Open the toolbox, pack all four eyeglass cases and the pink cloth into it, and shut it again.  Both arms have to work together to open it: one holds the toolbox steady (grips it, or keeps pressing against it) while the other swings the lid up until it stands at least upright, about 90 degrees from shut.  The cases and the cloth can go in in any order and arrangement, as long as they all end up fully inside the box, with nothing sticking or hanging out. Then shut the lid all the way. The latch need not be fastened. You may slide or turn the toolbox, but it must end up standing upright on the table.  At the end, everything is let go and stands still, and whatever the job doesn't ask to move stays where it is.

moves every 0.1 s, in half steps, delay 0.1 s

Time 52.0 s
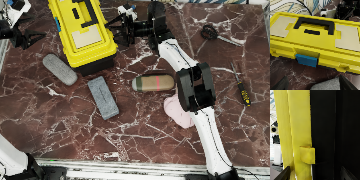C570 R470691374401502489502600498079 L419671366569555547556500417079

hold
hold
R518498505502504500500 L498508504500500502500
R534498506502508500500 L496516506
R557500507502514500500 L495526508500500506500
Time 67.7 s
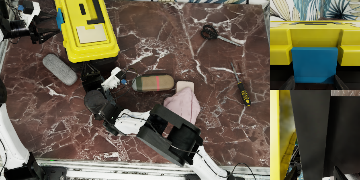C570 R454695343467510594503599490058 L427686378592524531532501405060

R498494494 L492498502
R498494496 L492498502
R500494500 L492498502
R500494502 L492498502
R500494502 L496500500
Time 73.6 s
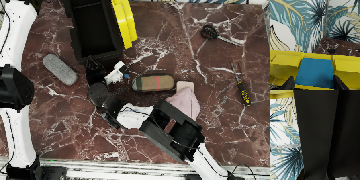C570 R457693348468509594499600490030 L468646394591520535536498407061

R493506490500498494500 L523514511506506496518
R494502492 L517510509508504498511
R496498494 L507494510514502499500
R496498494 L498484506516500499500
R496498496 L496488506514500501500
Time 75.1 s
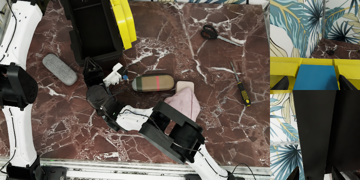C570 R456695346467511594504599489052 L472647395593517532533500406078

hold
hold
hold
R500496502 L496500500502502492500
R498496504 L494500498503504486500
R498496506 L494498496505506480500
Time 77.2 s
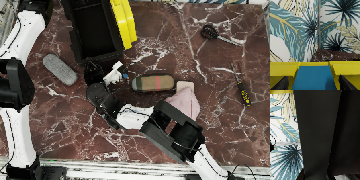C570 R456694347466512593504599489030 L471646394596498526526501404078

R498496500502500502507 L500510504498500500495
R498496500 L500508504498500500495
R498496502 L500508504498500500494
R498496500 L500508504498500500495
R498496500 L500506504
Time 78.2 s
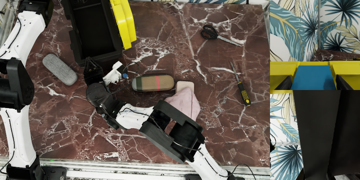C570 R455694348466511593503599489030 L471646394596498526526500404069

L500506502498500500495
L500506502498500500494
L500506502498500500494
L500506502498500500494
L502506500500502500494
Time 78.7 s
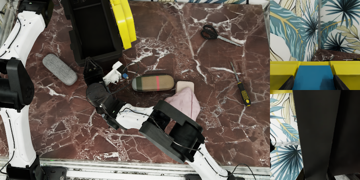C570 R455694348466511593503599489030 L470647394596498527527500404060

L502506500500502500495
L502506500500502500495
L502506500500502500507
L502504500
L502504500
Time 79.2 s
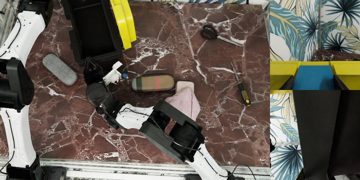C570 R455694348466511593503599489030 L470647394596498527527500404060

L502504500
L502506498
L502506498
L502506498
L502506498
L502504498
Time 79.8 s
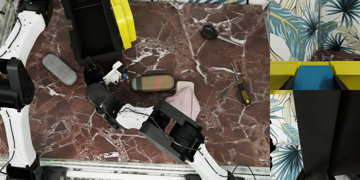C570 R456694348466511594503599490030 L470646394596498527527500404060

L502504498
L502504498
L502506498
L502504498
L504504498498500502500
R502502498 L508504498
R504502494 L516502497498498506500
R507502490 L520502497497498508500
R511502487500498498500 L528500498495494512500
R515502483 L536498498495492516500
R517502479498496496500 L542498497493492518500
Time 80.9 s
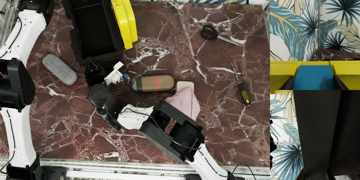C570 R457693347466508594500600492030 L473647394596502527527500404060

R515504477496494494500 L544498497493490518500
R509506481496494492500 L538500502493490516500
R503504486496496492500 L530500506493490514500
R497504490496496492500 L523502509495490512500
R498504492496496492500 L519502509495490510500
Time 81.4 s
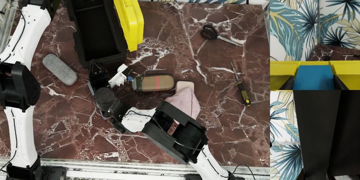C570 R460693345465507593500600492030 L479646393596510527527500404060

R496504492496496492500 L513502509497490508500
R496504492496496492500 L510502507496490506500
R496504494496496492500 L508502507496492504500
R496504494496496494500 L508502507496492504500
R496504494496498494500 L508502507498492504519
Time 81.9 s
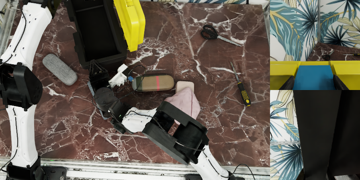C570 R460693344464509593501600491030 L480646393595512527528500404060

R496504496 L508504507498492504519
R496506498 L504502506500494502511
R498506498 L494490506
R498506498 L490484505
R498506498 L492484502
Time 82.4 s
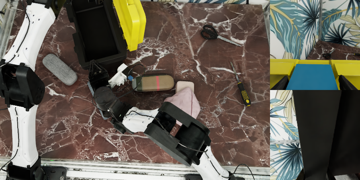C570 R460693344464510593503599491030 L482649394594515530530498405078

R498506498498500502522 L496484500
R498504500498500502522 L498484498
R500500502500500502513 L498484498
R504500506 L498486498
R504500506 L498488498
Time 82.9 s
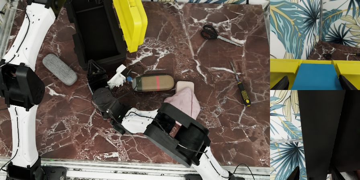C570 R459694343463511592504599490051 L483648394594515530530499405078

R504500508 L498488496
R504500506 L498490496
R504502506 L498492496
R502502504 L498492496
R502504502 L498492496
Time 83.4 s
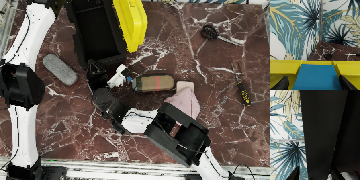C570 R459693343463510592504599490051 L483648394594514530530500405078

R500504502 L498492496
R500504500 L498492496
R500504500 L498492496
R500506500 L498492496
R500506500 L498492496
R500504500 L498492496
R500504500 L498494498
R502504500 L498494498
R500504500
R500504500
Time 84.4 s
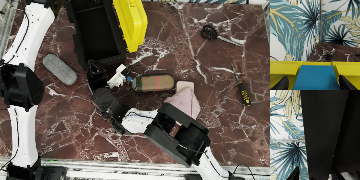C570 R458693343463510592503599490051 L482647394594514530530500405078

R500504500
R500504500
R503504492 L488500497498498500500
R507504484500498500500 L475498492498494500500
R512502471500496500500 L455502481488488501500
R518500463500494500500 L440504474480484499500
R519490455500492500500 L438506466464476496500
R515474449502490504500 L440512462449470493500
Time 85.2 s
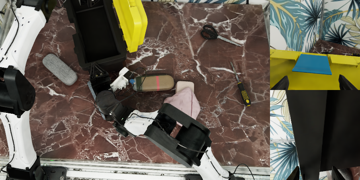C570 R462696340462513592506599489051 L473647388592518534536489407078

R511472447502488498500 L451518461437464488500
R509476449500486492500 L462522466431460482500
R515482455497484480500 L468528476427458479500
R519490457494484470500 L473530484424454477500
R531496458492482460500 L474530494426450475500
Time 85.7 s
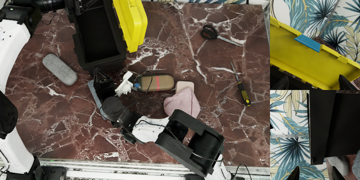C570 R465690333456514589509599489051 L466647377586525544550450429078

R540502459489480453500 L474532496426448475500
R554510463489478447500 L478534499428446472500
R562514466489478445500 L480536501428444472500
R574520471488480443500 L480544503428442472500
R578524473486480441500 L478550505430440472500
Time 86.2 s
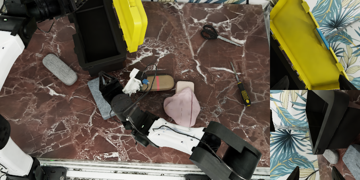C570 R475684327451529582534593487051 L460648375574533559553418479078

R582524471486478441500 L478558505430438474500
R586526471486478443500 L474564506430436476500
R590528468486478443500 L466570504433434480508
R592530468486476443500 L462576502433432482508
R594528466486476443500 L456584495435428488500
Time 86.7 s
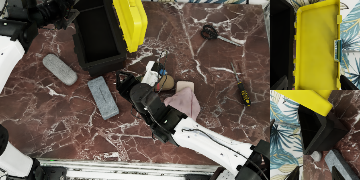C570 R491680326454545576557581487051 L454655375556548568538413530086

R596526466487476445500 L449590491435426492500
R596522466487476447500 L443594482438426498500
R594516466487476449500 L434596476440424504500
R592506468487476453500 L426596467442424510500
R588498468489476455500 L421596459443424516500
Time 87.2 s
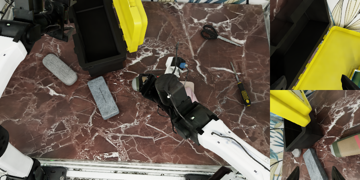C570 R509680323460560570576564488051 L445667372532568565515428568086

R588494468491476456500 L417598449443424522500
R588496464489476457500 L412602439444424528500
R588496464489476459500 L409614427442428536500
R588494464489476459500 L405626416439432544500
R586492463490476461500 L415626419445456551500
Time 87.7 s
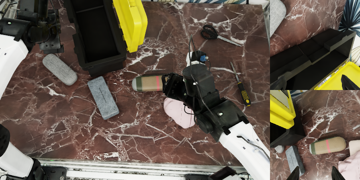C570 R527675321469570565589546493051 L431679362499587549488451586086

R586492461490476461500 L427620426451482555500
R586490461488476463500 L448610439457516555500
R586490459488476463500 L463606452459540553500
R582490459488476465500 L476596465461560551500
R579490457488476465500 L483588477461574549500
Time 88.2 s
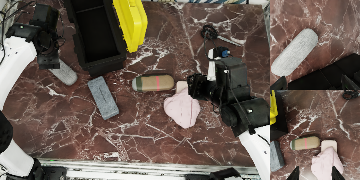C570 R546671318480577560596526497051 L423693353479592533501467594086

R577490457486476467500 L487578485463580546500
R574488459486476469500 L489574487463584544500
R566490460486478471500 L489568485466574540500
R556496462486478475500 L491562485468566538500
R544502465485480479500 L491556487472552532500
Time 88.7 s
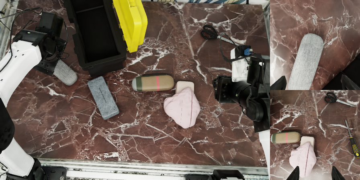C570 R563666314491582557600509503051 L422700352476592531545482588086

R536502470485480481500 L491552487476542528500
R526502474487482487500 L491552485478534525500
R519502479489484489500 L491552483478530525500
R507506482492488495500 L491548485479522521500
R497508486492490497500 L491544485481516519500
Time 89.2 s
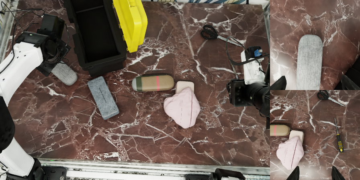C570 R570665311496585553600500508051 L422702352476592532561489578086

R495508488492492498500 L491544483483510517500
R495508490494494500500 L491542483485508517500
R495506490494494500500 L491542483485506517500
R496508492494496500500 L491542483485506517500
R496506492494496502500 L493536484487504513500
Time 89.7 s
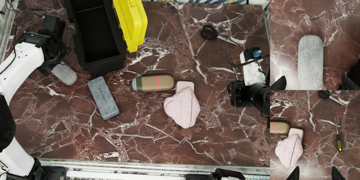C570 R570665310496585552599499511051 L422704351473592530565494576086

R496504496 L493522488491502509500
R498502496 L494506494496500504500
R498500498 L496500496
hold
hold
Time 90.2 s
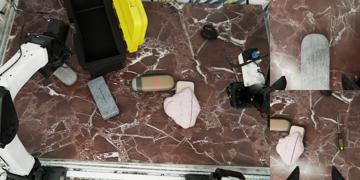C570 R569666309494587550599500512051 L421707350470591527565499576086

hold
L498524502
L496550504
L494562506
L497562514500502500500
L499546520
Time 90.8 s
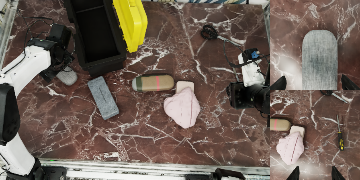C570 R569666309494587550599500512051 L420716348469592523566503575086

L497534524508500498500
L497520520508500498500
L495510516506498498500
L495502514506498498492
L495500512504498498492
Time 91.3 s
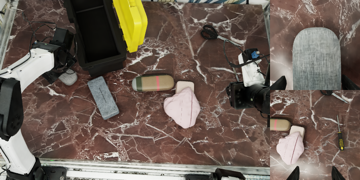C570 R569666309494587550599500512051 L421720350470592525567502574083

L495502510504498498483
L495502508502498498483
L494502506502498498483
L496502504500500498483
L500500502500500498483
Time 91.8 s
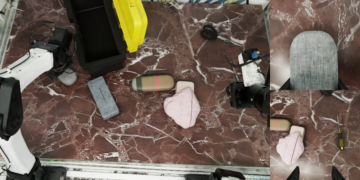C570 R569666309494587550599500512051 L420720351470592526566500575060

L502502502500500498492
L502502502500500498492
L502500502500500498492
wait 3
L502480500
L502460500
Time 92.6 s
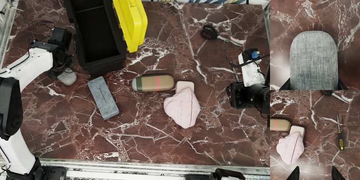C570 R569666309494586550599500512051 L420720351470592526566500575060

L482426499492502504490
L462394500485502509490
L458368501486508507490
L463360492486514505490
L497368486490526499490
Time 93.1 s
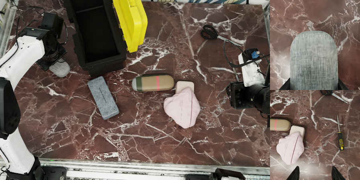C570 R569666309494586550599500512051 L414705356469593522567504574060

L525368490498534494490
L569368510511542491490
L602368528521546489490
L635384542526548492490
L657400548526550496490
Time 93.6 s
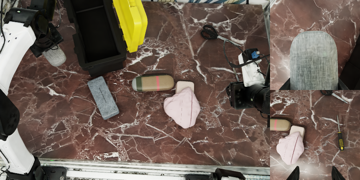C570 R569666309494586550599500512051 L429682362482592535584496555060

L660436552522544503490
L654474555516540507490
L627502548513530511490
L603506544513524513490
L564510530507516516490
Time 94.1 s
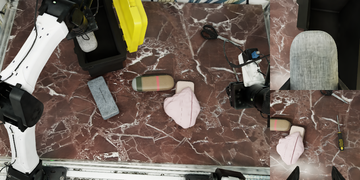C570 R569666309494586550599500512051 L456682372491589545594493533060

L539510522503512516490
L517500509503506514490
L502490500503502510490
L500478496504502508490
L500472500508500505490
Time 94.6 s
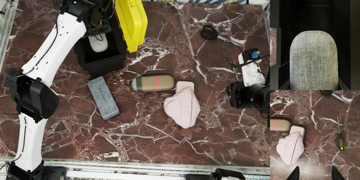C570 R569666309494586550599500512051 L461687374489590543596499528060

L504472502508500503490
L504474502508500503490
L502476502508500503490
L502482502506500502490
L504488500
